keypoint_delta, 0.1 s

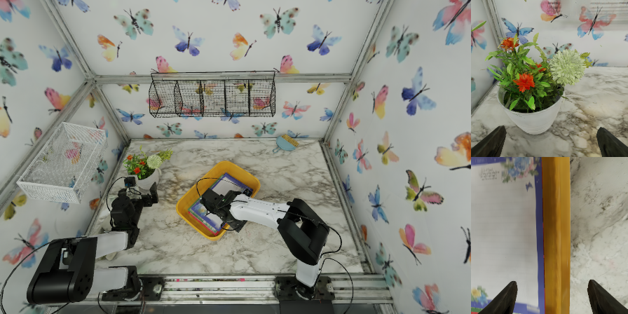R -15 824 364, 9 93 35, 77 15 -62, 76. L -389 755 467, -7 21 98, 100 2 7, 94. Camera 901, -1 77 63, 100 1 0

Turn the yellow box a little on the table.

R502515497511504493505496499
